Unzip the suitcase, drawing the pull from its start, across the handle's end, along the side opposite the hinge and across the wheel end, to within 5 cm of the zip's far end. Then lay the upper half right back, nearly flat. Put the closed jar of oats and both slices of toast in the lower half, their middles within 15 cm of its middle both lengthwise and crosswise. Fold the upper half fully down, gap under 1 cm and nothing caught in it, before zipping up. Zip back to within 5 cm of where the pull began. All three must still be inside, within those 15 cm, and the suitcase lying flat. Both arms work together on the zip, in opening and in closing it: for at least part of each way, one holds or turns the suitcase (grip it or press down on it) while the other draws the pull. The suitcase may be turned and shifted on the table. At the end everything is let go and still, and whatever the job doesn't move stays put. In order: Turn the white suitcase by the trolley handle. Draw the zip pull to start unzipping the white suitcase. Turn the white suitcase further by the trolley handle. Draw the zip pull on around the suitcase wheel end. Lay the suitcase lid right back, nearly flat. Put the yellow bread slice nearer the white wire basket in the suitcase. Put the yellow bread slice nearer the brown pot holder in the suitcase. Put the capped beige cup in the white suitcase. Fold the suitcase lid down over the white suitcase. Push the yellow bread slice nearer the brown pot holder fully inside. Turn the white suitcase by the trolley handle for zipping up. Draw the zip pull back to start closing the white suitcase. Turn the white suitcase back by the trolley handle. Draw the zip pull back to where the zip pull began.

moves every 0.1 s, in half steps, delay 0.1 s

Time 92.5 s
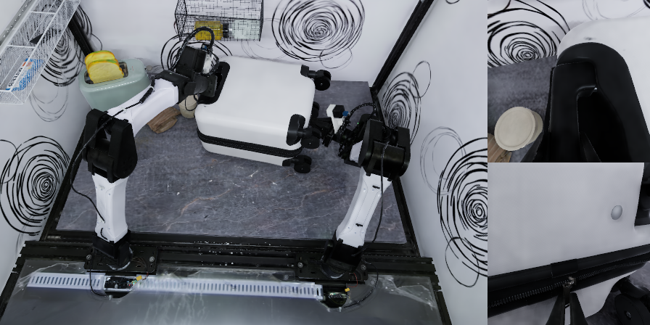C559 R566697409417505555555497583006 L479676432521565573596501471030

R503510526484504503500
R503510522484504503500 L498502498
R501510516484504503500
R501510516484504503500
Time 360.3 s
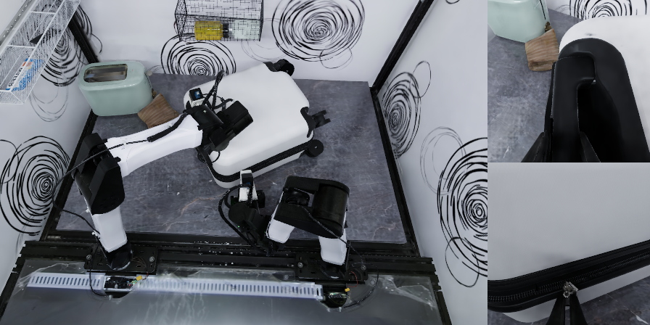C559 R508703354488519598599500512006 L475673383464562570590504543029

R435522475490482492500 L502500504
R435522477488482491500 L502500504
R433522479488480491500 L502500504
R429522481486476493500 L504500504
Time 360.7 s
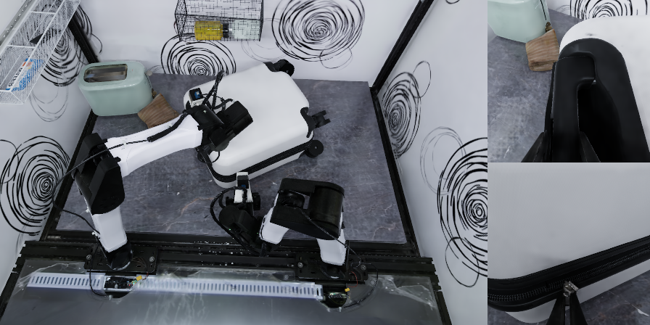C559 R506703353495517598600499506006 L475673383464562570590504543029

R427520481486474495500 L504500504
R423518482486470497500 L506500504
R419516482486468497500 L506500504
R419516482486466497500 L506500504502500494500
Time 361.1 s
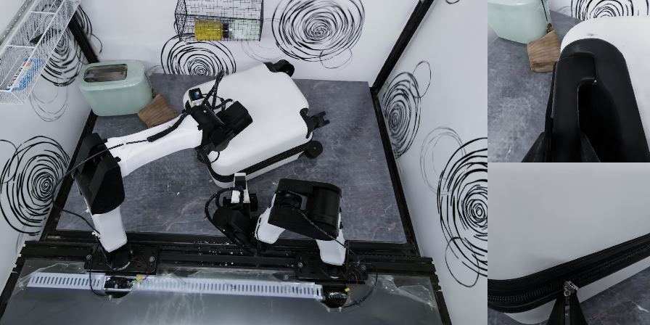C559 R505703353498517599600499502006 L474673383463561570590505543029

R421516482486466497500 L508502504502500494500
R423516482484466497500 L510502504502500494500
R425516482484466497500 L510502504502500494500
R425516482484464497500 L510502504502500494500
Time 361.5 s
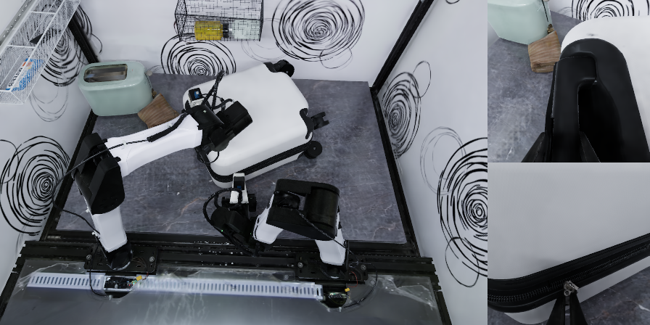C559 R505703353499516599600499501006 L474673383463561570590505543029

R425516484484464497500 L510502504502500494500
R427516483484464497500 L510502504502500494500
R427516483484464497500 L510502504502500494500
R425516484484464497500 L510502504502500494500
R427516483484464497500 L510502504502500492500
R427516483484464497500 L510502504502500492500
R425516484484464497500 L510502504502500494500
R427516483484464497500 L510502504502500494500
R427516483484464497500 L510502504502500494500
R500500500500500500500 L500500500500500500500
hold
R496502498
R494502498
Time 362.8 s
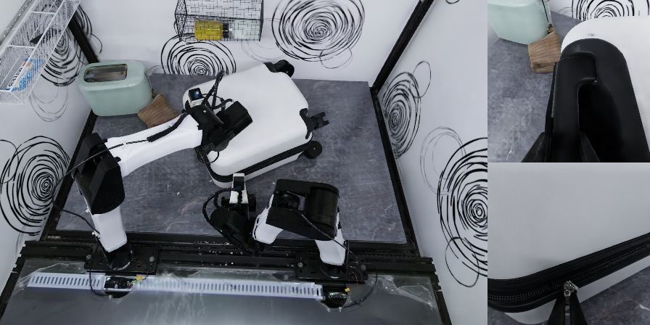C559 R504703353499516599600500501006 L474673383463561570590505543029

R494502498
R494502498
R494502498
R496502498
R496502498
R496502498
R496502498
R496502498
R496502498
R496502498
R496502500
R496502500
R496502500
R496502500
R496502500
R496502500
hold
R498502500
R500500500500500500500
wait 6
R498500500500496500500
R496500500500494498500
R494498500500490500500
R492498500498488500500
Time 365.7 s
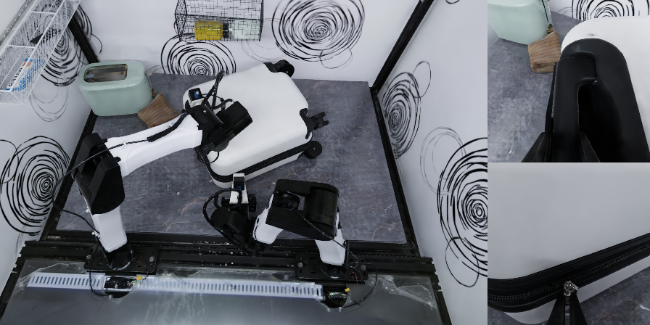C559 R504703353498516599600500502006 L474673383463561570590505543028

R490498500498486502500
R488496501498482502500
R486498501498480502500
R484498501496478502500
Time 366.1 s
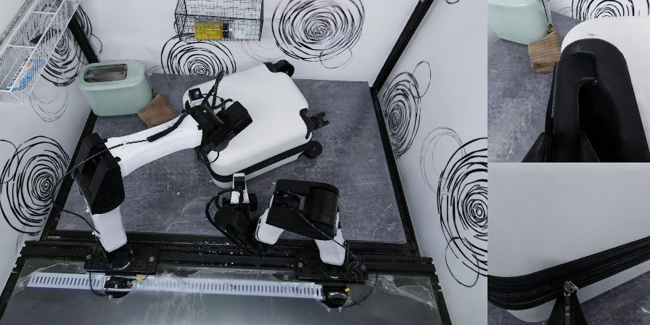C559 R504703353494516599600499506006 L474673383463561570590505543028

R480498499496474504500 L502500500500502498500
R476498497496468504500
R476498497494466504500
R480500497494464502500
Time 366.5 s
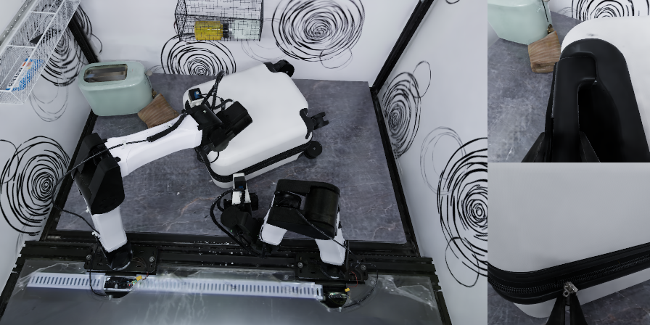C559 R503703352485517597599499515006 L474673383463561570590505543028

R480500497494464502500
R482502497494464502500
R480502495494464502500
R482504495494462500500 L502500500500504496500
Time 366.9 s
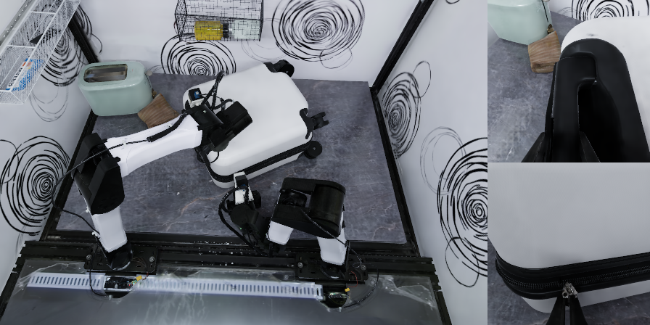C559 R503703352473519594596499528006 L474673383463561570590505543028

R482504495494462500500
R482506493494462500500
R482506491494464500500
R482508491492464502500
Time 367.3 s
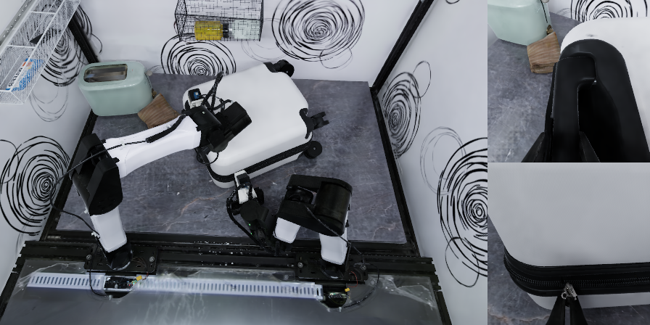C559 R502703352461521590592498540006 L474673383463560571590505543029

R488508493492472502500
R494508496494478502500
R500508500494486500500
R506506504496492500500 L502500500
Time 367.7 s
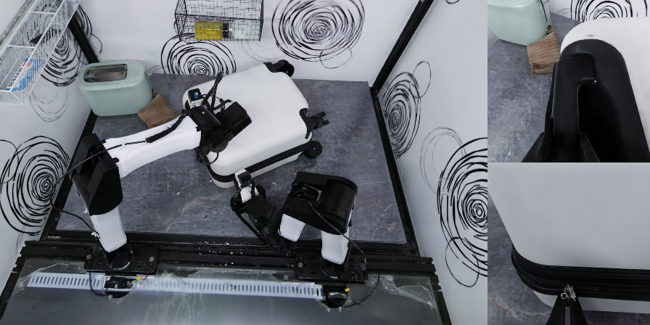C559 R502703352452522585587498549006 L474673383463560571590505543028

R508506504496496500500
R508506504
R508506504
R508508504
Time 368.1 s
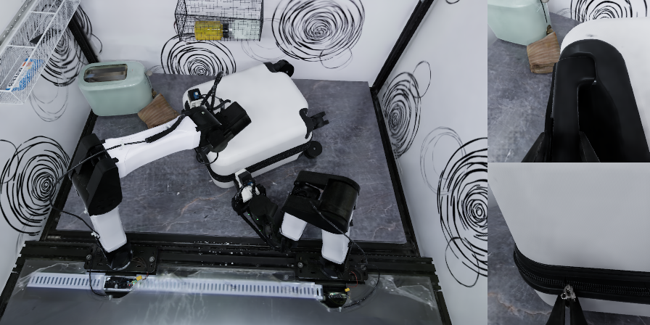C559 R502703352450523584586498552006 L474673383464560571590504542029

R508508504
R508508504
R508506504
R508506504
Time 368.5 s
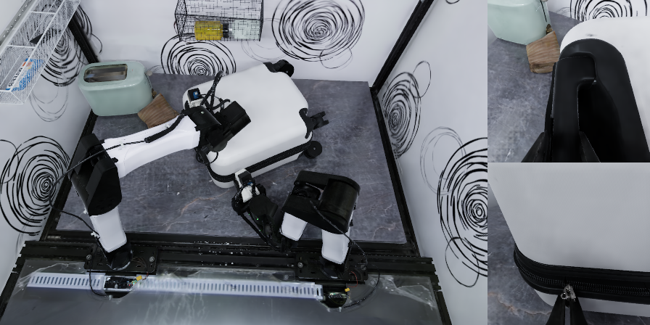C559 R502703352450523583586498552006 L474673383464561571591504542029

R508508504
R508508504
R508508504
R508508504
R508508504
R508508504
R506508504
R504508502496504500500
R504510502496508500500
R504512502496512500500
R508514506496520498500
R512518505496526496500 L502498500502502498500
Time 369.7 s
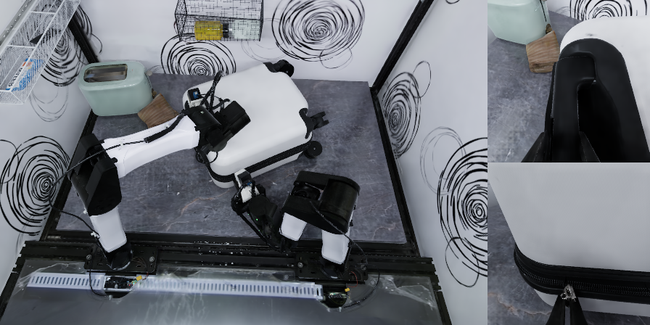C559 R502703352451523584586497551006 L474673383464561571591504542029

R506518502496526498500
R500518498496526498500
R498518498496526498500
R500518498496528498500
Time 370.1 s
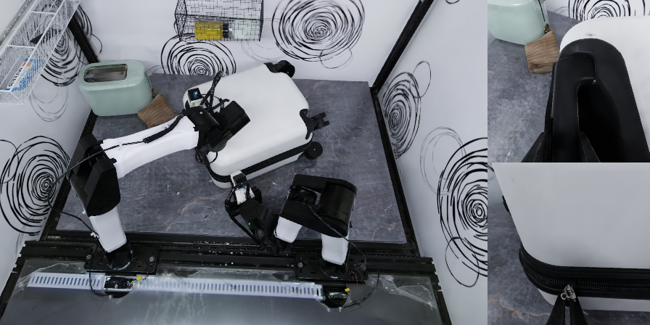C559 R499703350457523587589497545006 L474673383465561571591504541029

R504518500498528498500
R508518502498528498500 L500500500
R504518502498524498500
R502518500498524498500
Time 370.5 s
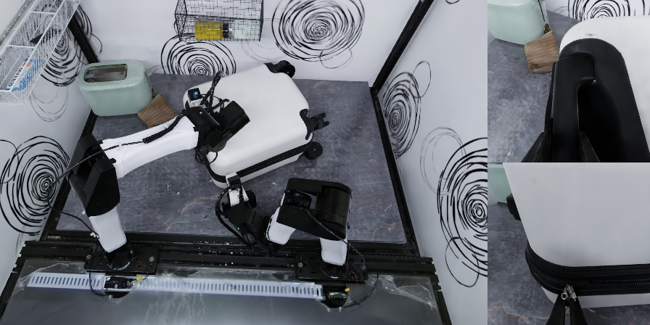C559 R496703349465523591593498537006 L474673383466561571591504541029

R504518502498524498500
R506516502498524498500
R512518501498522496500
R516518503500524496500
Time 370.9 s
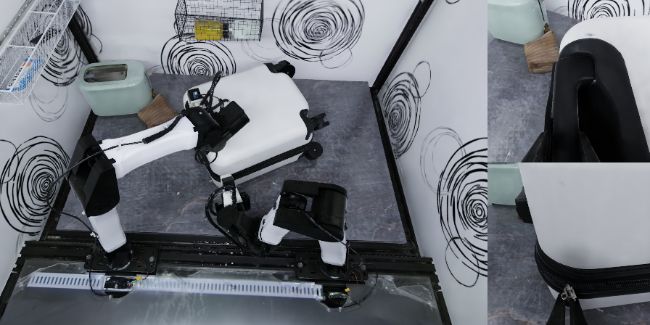C559 R493703349470524592595498531006 L474673383466561571591504540029

R518518505500524496500
R518518505502526496500
R518518505500526496500
R518518505500524496500
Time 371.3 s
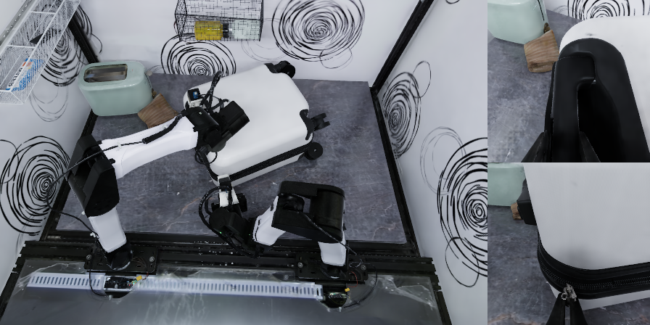C559 R492703349476524594597498526006 L474673383466561571591504540029

R512516505500520498500
R508516504500516498500 L498498502
R502514504500512500500
R500512504500510500500
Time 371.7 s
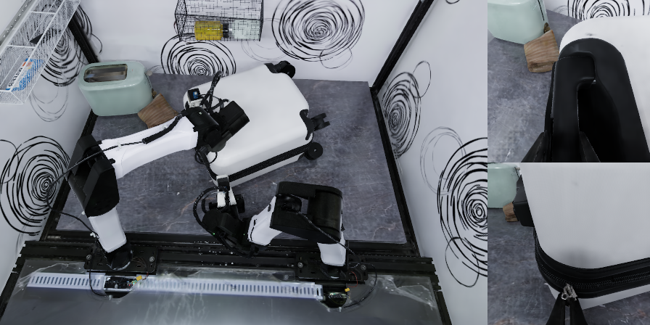C559 R492703349481524595598499520006 L474673383466561571591504540029

R502512504500508500500
R502512504500506500500
R502512504
R502512504
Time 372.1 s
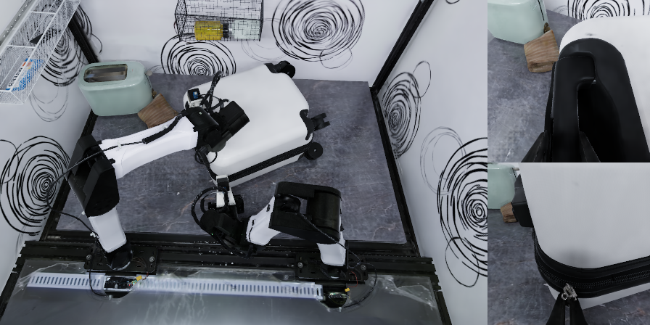C559 R492703349483523596598499518006 L474673383466561571591504540029

R502512504
R502512504
R502512502
R502512502
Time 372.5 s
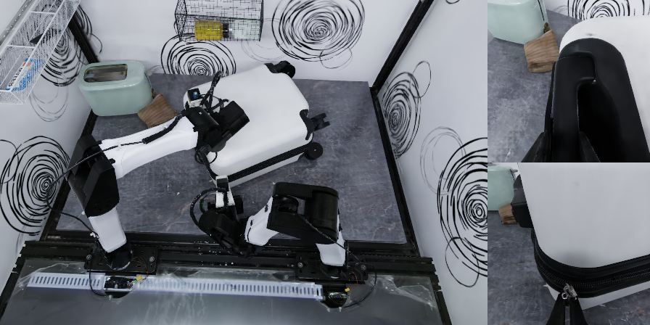C559 R492703349484522596599499516006 L474673383466561571591504540029

R502512502
R502512502
R502512500
R502512500
R502512500
R502510500
R502512500
R500506500498500500517 L498498500502500498516
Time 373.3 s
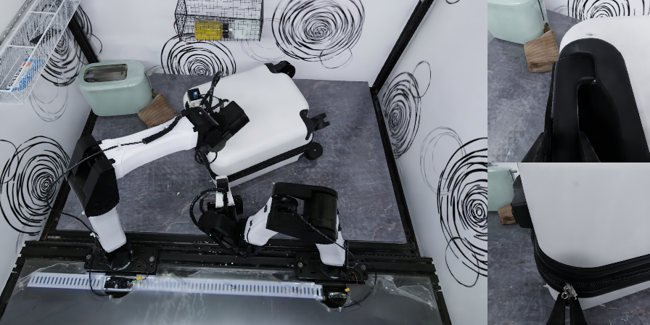C559 R492703349485522596599499516006 L474673383466561571591504540029

R500500500500500500517 L498498500502500500516
R507500484500502498511 L498482500502498500511
R521502469502504496500 L490466506
R532500452502506496500 L492446504
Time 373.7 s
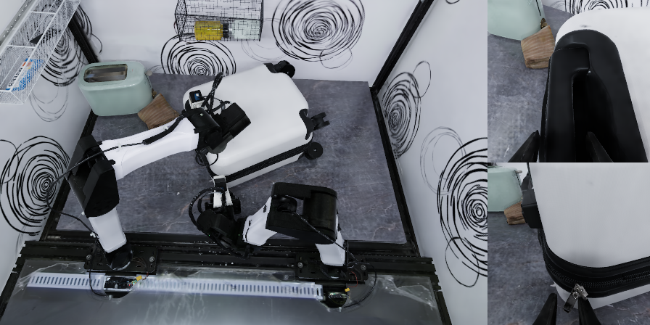C559 R489704348482523596598502518022 L475673381468564570592504539044

R541494440502506494500 L492430506506496502500
R566474449496506494522 L492414504508496502500
R590458462492506494522 L484412499506494506500
R607446483486504491511 L479430481513506511500
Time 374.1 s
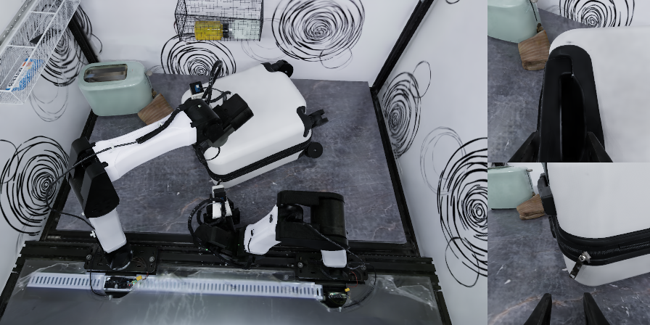C559 R489701339477525594597507522038 L478663380472564572593499537044

R606448495481500487500 L478452465521518513500
R584478498485498481500 L475472471519516515500
R576488508483494475500 L477464483528516509500
R575492516480490467500 L482462497536516504500
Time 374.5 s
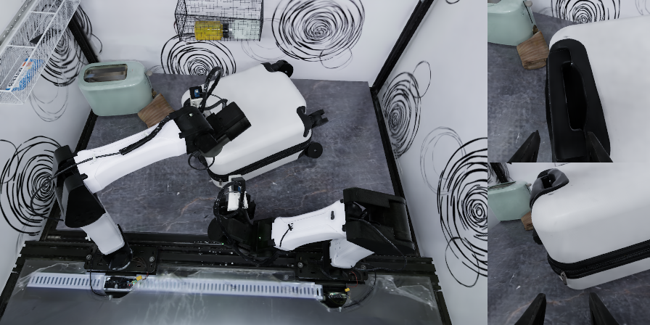C559 R497687338473530591596516523043 L479660372480563575597500526044

R575484518480488469500 L480476495534516506500
R567468523479486471500 L488476491534518504494
R557466523478482469500 L494472492538516500494
R551464526476480469500 L494478490536516500488
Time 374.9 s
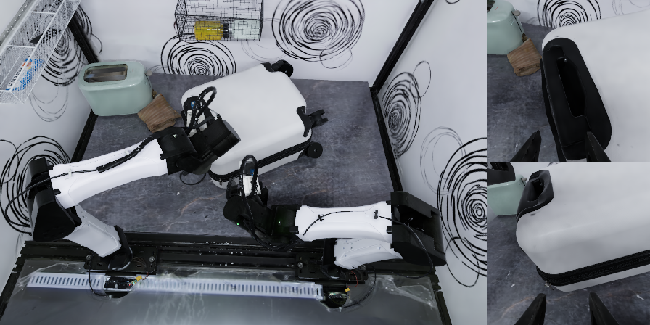C559 R505679342470540587595515526043 L478661366491556582599499512040

R543464528476478467500 L493486482538516498488
R535466528474476467500 L495492478538516498488
R529474527474476467500 L495494476536514498494
R513484523475478469500 L499500474536512496500
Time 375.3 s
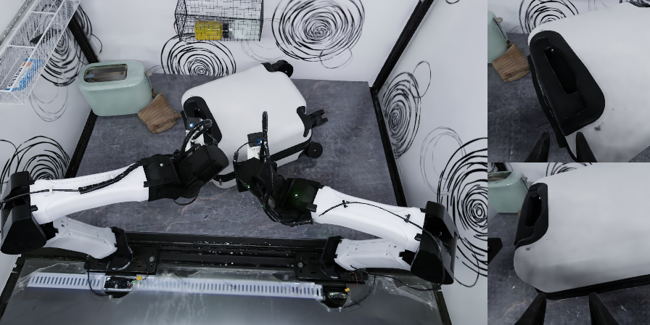C559 R508666351466549581594513531043 L479666358505548588600498495024

R499500522474480467500 L499506470536510494500
R487506525476482469500 L498516464536510496500
R499518512481486473500 L493498484530502495500
R493516512485490477500 L493498488528498493500
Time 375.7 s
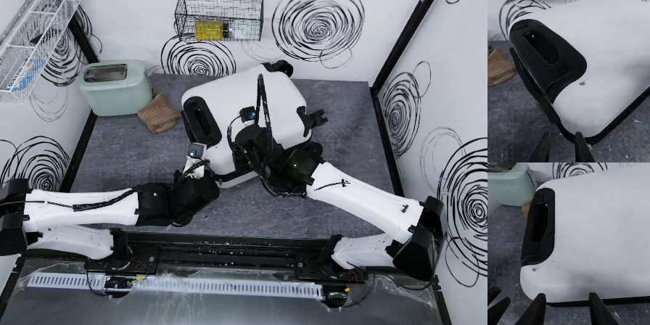C559 R505659358464558573592510538043 L482674349519539590598501479023

R481514519485494479500 L495504486528496491500
R465506532487496479500 L497526472528500493500
R483512523489500482500 L491512486522494493500
R481516521491502482500 L494514496520490491500
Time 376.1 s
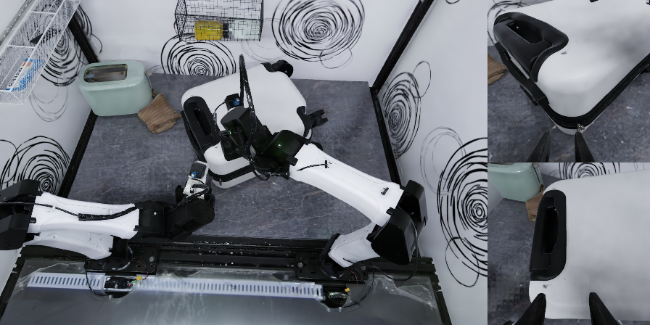C559 R497657363463563568591508541043 L483681342528533590595502470023

R475518523491502482500 L500520500520488491500
R458516534491504482500 L500540494518490495500
R452522536491504482500 L502552500516490495500
R458528534491506482500 L506546508514486489500
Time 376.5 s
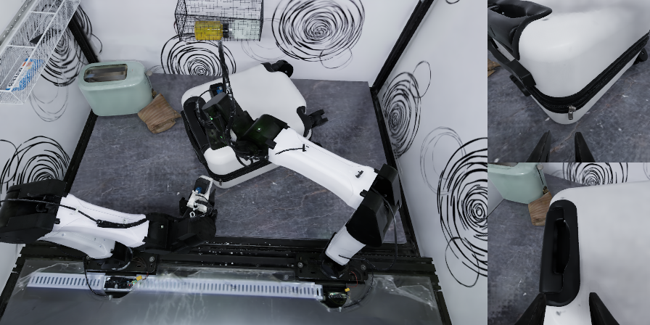C559 R488656370465566567591506542043 L486690338531530590594505466023

R465528528491506482500 L507540514513484487500
R487526513493506484500 L503514516511484485500
R494530508495506484500 L499498522511484483500
R502534506495506484500 L495490528511484483500
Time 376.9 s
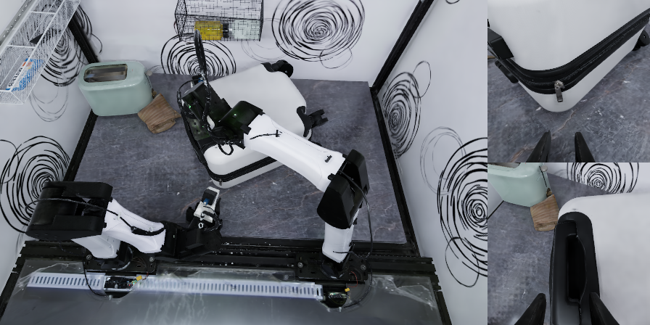C559 R479658376466568565591505541043 L489700336532529590593507465023

R499536512495506484500 L491498530512484489500
R499538512495506484500 L487500531510484496500
R504536508495506486500 L487496531510484496500
R508530506497506486500 L487494531508484496500
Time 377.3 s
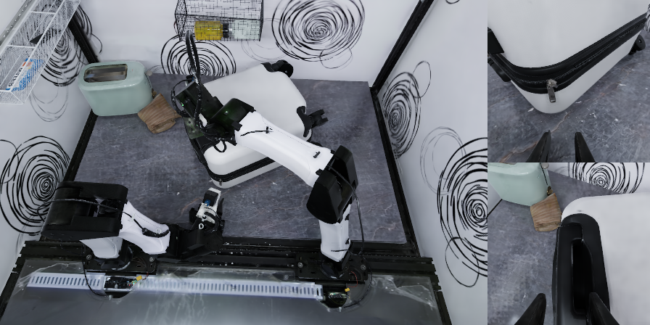C559 R475660378467569564591505541043 L490702337533527590594503465023

R510526504497506488500 L487496531508486498500
R508526506497506488500 L487496529508486498500
R508528506497506488500 L489498529508486498500
R510528506497506486500 L489498527508488500500
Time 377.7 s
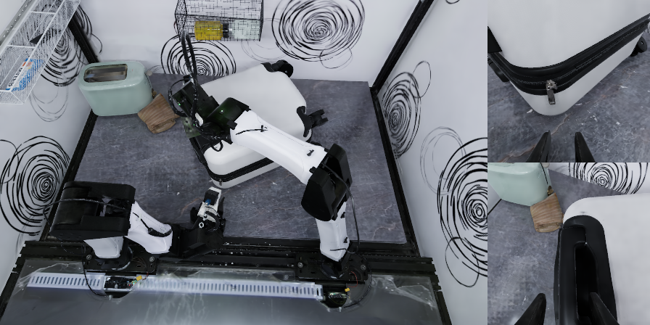C559 R473662380468570564591505541043 L491703338533526591594502466023

R514526501497506486500 L487494527506488500500
R520522499497506488500 L485490525506488498500
R522520497497506488500 L485490523506486498500
R522520497497506488500 L485490523506486498500
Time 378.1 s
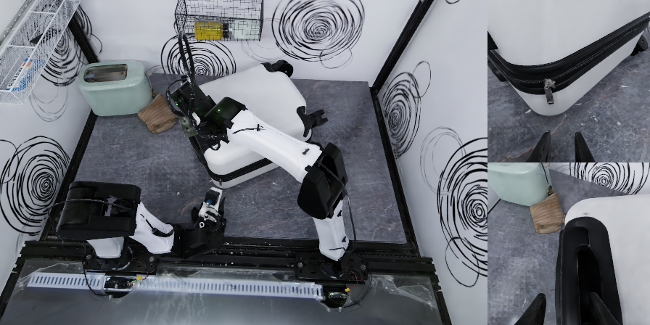C559 R472662381468570564591504541043 L491704338533526591594502466023

R522520497497506488500 L485490523506486500500
R520518497499506488500 L485490519506488500500
R516516497500504490500 L489492513506490500500
R512514497500502494500 L494494508504494500500
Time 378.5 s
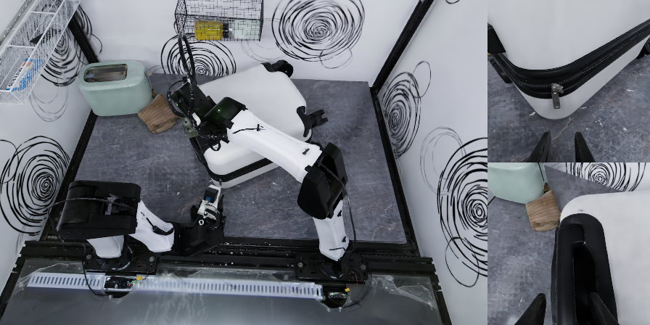C559 R474663381471571564592502539043 L490703340530525592595502469023

R506512496 L496496504
R502508496 L498496502
hold
R498494500
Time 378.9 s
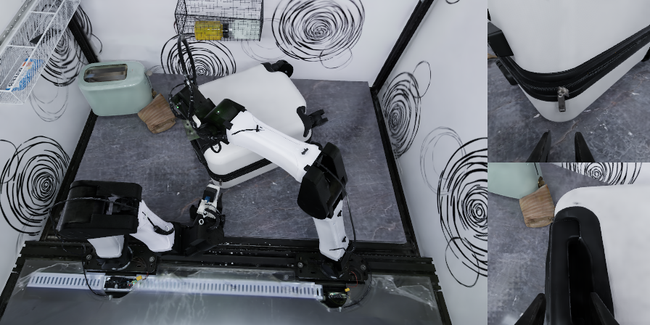C559 R475666381474572564592499538043 L489703341527523593596503471023

R498494500
R498494500
R498494500
R498494500
R498494500
R498494500
R498494500
R498492500
R498492500
R486500507 L503502516
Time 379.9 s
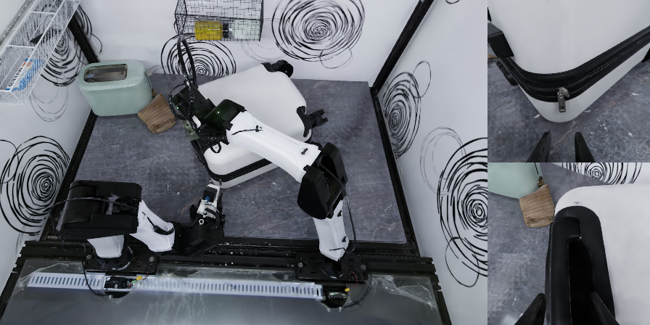C559 R475666381474572564592499538043 L489703341527523593596503471023

R473508513500496502500 L504504532
R471524521 L506506538
R471540525 L511510529
R477548521 L515510515500508500500
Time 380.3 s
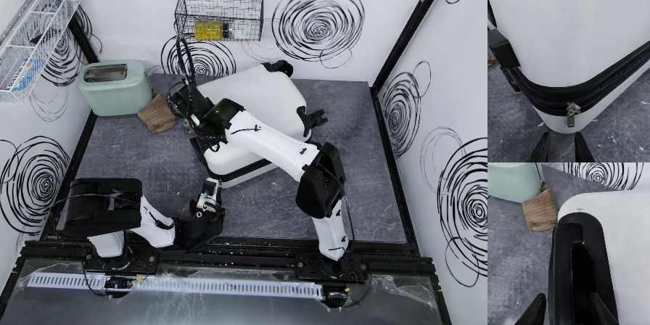C559 R473665382472571565592501539043 L488702346525523594597503474023

R483552519 L517508513500508500500
R489552517 L517506513500506498500
R491554516496498496500 L515506513
R493548514496498496500 L514506509498506498500
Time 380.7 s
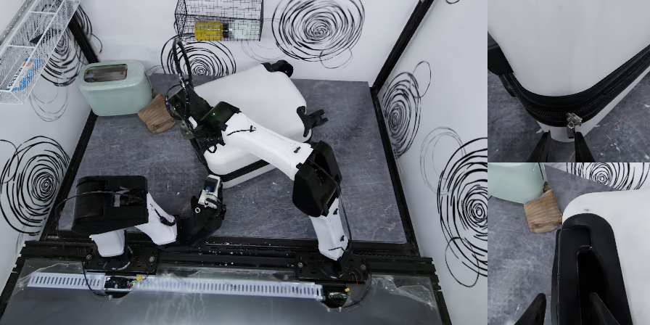C559 R471669383471570565592501540043 L489703349525523594596503473023

R491546514496498496500 L512508503498506500500
R493544514496500496500 L510510500498506500500
R493548516496500496500 L508510500
R495552516494500494500 L508510500
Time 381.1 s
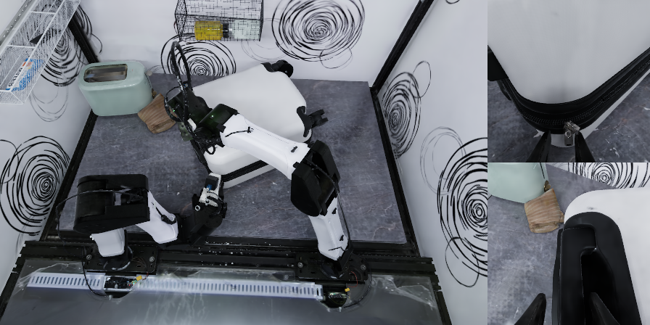C559 R470671384470570565592501540043 L490702350526522594596503473023

R497550516494500494500 L506510500
R501544514494500494500 L504510498
R501536512496500496500 L502504498
R500530510 L502502500
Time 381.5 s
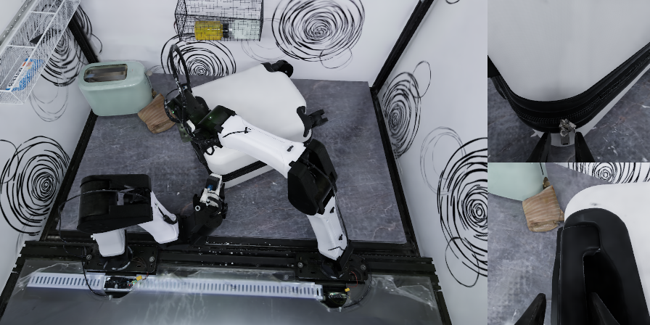C559 R469673385471570565592501540043 L491703350528523593596502471023

R500532508496500496500
R502530508496500496495 L498502500500500502495
R500528508496500496495 L498502500500500502495
R502522504496498496492 L498502500500498502492
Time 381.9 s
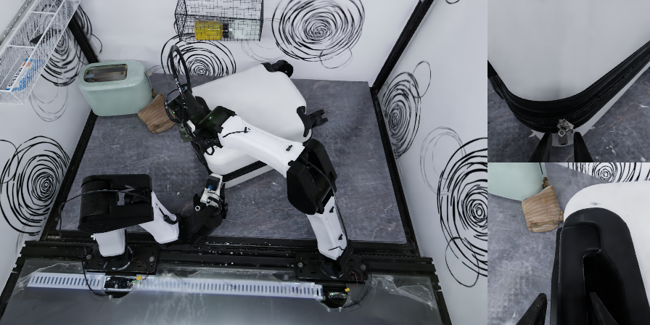C559 R469675386471571565592501540040 L491703350528523593596502471020

R500512502498498498492 L498502500500498500492
R500502498498498500492 L498502500500498500493
R500496498500500500492 L498500500500498500495
R498496498500500500492 L498500500500498500495
